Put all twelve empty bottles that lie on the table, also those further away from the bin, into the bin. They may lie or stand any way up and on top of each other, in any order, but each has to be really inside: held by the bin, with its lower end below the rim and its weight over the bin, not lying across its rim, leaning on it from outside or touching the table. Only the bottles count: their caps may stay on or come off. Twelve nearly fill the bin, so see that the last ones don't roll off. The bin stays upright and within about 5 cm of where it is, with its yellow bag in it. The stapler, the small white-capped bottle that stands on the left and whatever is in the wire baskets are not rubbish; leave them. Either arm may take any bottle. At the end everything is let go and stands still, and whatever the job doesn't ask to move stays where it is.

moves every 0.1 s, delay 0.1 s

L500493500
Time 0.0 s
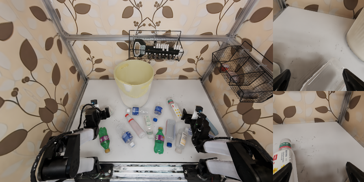C551 R595676351518524595598499481093 L437682358497548588599488510093

L500486500
L509477496498506506493
L517467493497511511493
L530470484493521521493
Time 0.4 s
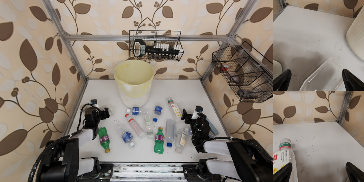C551 R595676351518524595598499481093 L437681357497550586599489510090

L540480475487529529500
L543494466483535534494
L542502460481537537500
L539506456482540539494
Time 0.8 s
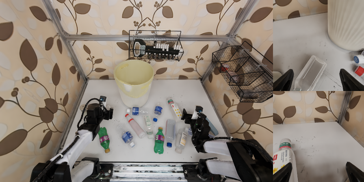C551 R595676351518524595598499481093 L451669352510556582597514479081

L538506454482542539500
L534506453484543538495
L532505452485545537500
L529506451486546536494
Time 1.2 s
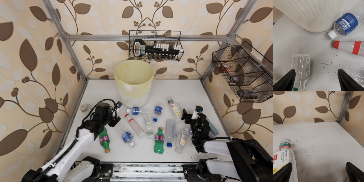C551 R595676351518524595598499481093 L465669339520573566569537438075

L527506451486547536500
L525509451486548535494
L523510451486549534500
L519509451486549533494
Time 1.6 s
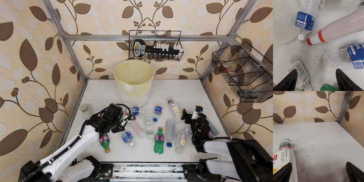C551 R595676351518524595598499481093 L477670326521586545517543411067

L518507452487549532500
L516506453487549531495
L514506453487550531500
L509505458488545528494
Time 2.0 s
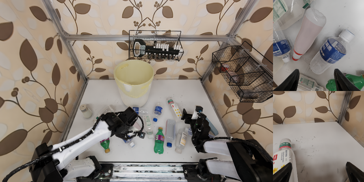C551 R595676351518524595598499481093 L486672313512596525459528413061

L505503463489540525495
L499501472492530520494
L497500478493523516500
L493499485495514511500
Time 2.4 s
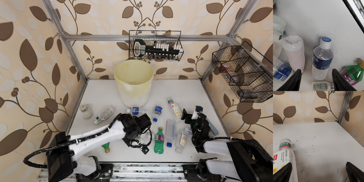C551 R595676351518524595598499481093 L492674303499599515425509435054

L492498491496509508500
L491497494498505506500
L493497495498503505500
L493497495498502504500
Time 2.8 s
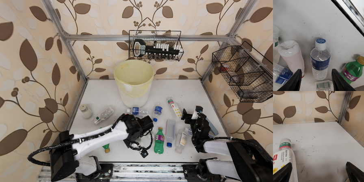C551 R595676351518524595598499481093 L491674302495599513420504441053

L494497495498502504500
L495498495498502503500
L496499497
L498500498
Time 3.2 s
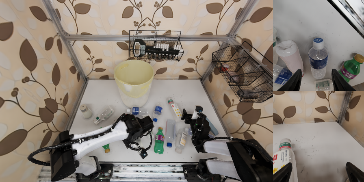C551 R595676351518524595598499481093 L490673301493599512419501442053

hold
hold
hold
hold
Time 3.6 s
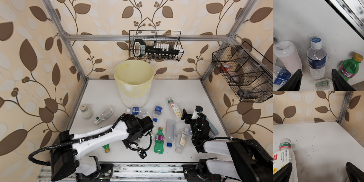C551 R595676351518524595598499481093 L490673300492599511418500442053

L502509499
L502518499500499500500
L503539498500497500500
L502557498500496500500
L503560501501496499500
L506553505502497496500
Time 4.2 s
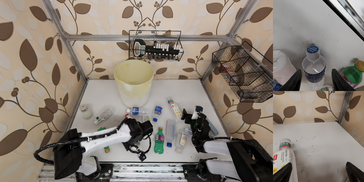C551 R595676351518524595598499481093 L488685299488599509418495442053

L510535508503497494500
L509523507503497494500
L507514506503498495460
L503510503502498497460
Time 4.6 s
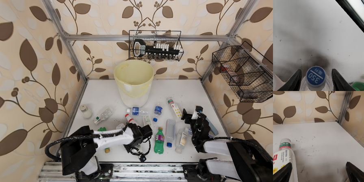C551 R595676351518524595598499481093 L490695300490599510418498442043

L499508502501498498473
L498508501500498499478
L498508501500498499479
L498507501500498499479
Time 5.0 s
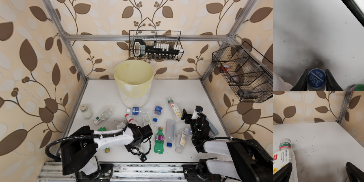C551 R595676351518524595598499481093 L491696300491599511418499442028

L498496500
L497485499
L498466501500497499490
L499447503501496498490
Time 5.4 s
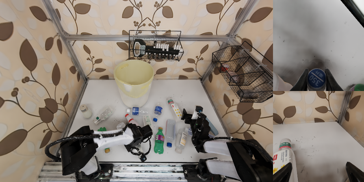C551 R595676351518524595598499481093 L491695300491599511418499442028

L499426511503491493490
L493415515503486491490
L486414522504479488490
L485416525504475485490
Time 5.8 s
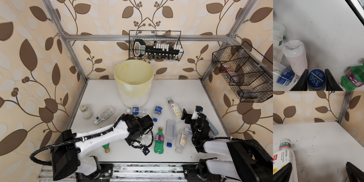C551 R595676351518524595598499481093 L494673306500599516424511436028

L484421529505472482490
L486424532505471479490
L488426537507470476490
L489427540508470474490
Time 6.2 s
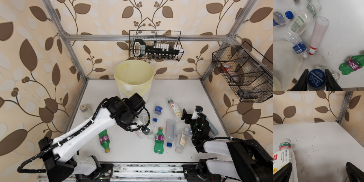C551 R595676351518524595598499481093 L491647318513595527448530420028

L491428542509470472490
L493429545509471471490
L494432548509472470490
L495432551510473469490
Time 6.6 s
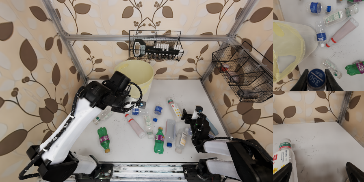C551 R595676351518524595598499481093 L487624333527585545486550414028

L494431552511475467490
L494426554514477466490
L493424555516479465490
L493422555518480464490
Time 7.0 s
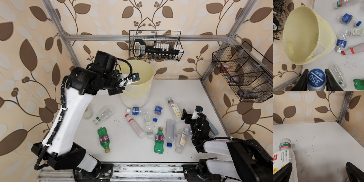C551 R595676351518524595598499481093 L483605350534570562524558422028

L494428550517484467490
L495433545517487469490
L497446533515491475490
L498456524512494480490
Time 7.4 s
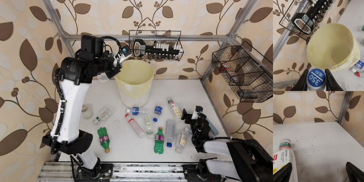C551 R595676351518524595598499481093 L479587366538550578553557438028

L500467513510497486490
L500472508509499490490
L500481504506500493490
L499481502506500494490
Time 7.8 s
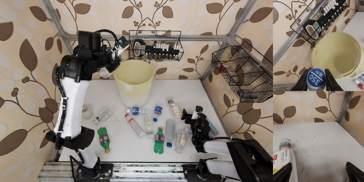C551 R595676351518524595598499481093 L479582370540542581561554442028

L499481502506499495490
L499482502506499496490
L499484502506499496490
L500489503504500497490
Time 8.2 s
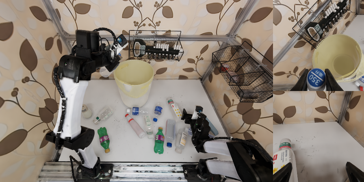C551 R595676351518524595598499481093 L479579370541539583563554444028

L500495502
L500496499
L500498499
hold
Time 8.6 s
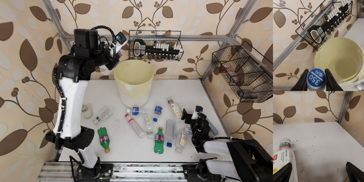C551 R595676351518524595598499481093 L479578371541536584564554445028

hold
hold
hold
hold
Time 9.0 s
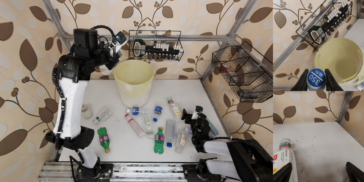C551 R595676351518524595598499481093 L479577371542536584564554445028

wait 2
L506503505500501500490
L513505510501503500490
L529510523502506499490
L542516534503508499490
L554529543501510499490
L557538547499510498490
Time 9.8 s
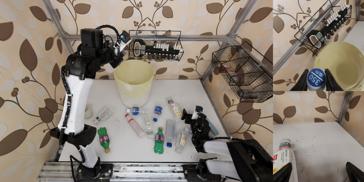C551 R595676351518524595598499481093 L486579377546533582562555444028

L549548545496508499490
L541554542493506499490
L531561536489503501490
L525566532486502502490
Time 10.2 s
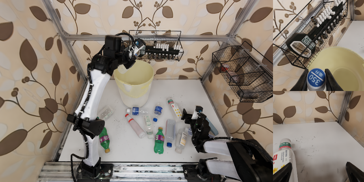C551 R595676351518524595598499481093 L499596391551539577557551436028

L519571526484501503490
L514574520482500503490
L510578513480500504490
L508584510477500504490
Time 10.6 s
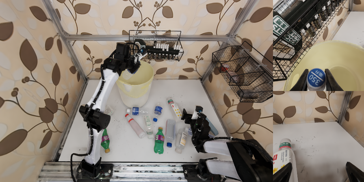C551 R595676351518524595598499481093 L504616401550551570556542429028

L505591507475500505490
L504595502473500505490
L501589496474500505490
L498583492474500504490
